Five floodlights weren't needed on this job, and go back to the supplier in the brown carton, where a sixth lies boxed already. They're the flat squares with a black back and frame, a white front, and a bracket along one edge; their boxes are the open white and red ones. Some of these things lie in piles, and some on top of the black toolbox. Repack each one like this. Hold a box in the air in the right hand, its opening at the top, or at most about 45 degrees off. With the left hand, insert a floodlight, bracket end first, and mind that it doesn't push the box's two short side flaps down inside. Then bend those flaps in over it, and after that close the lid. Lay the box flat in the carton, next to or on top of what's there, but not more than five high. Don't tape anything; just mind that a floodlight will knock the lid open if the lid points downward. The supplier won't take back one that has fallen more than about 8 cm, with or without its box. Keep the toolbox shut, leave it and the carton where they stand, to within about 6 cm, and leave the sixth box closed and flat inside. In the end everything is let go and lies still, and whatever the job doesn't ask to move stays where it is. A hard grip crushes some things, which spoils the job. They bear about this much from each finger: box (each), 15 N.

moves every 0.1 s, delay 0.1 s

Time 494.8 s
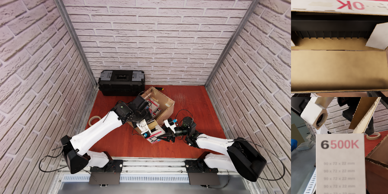C552 R520676320401507488491525596037 L505665339542586528417549474077

L502484474500501497500
L500484473
L501486470
L501491473
L500495478
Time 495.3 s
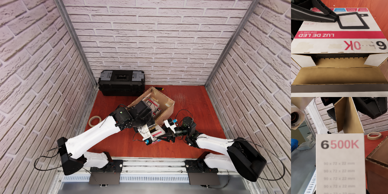C552 R520676319401507488490525596037 L508662329545585528417551477077

L498497484
L498500489
L498503492
L499505493
L500503494
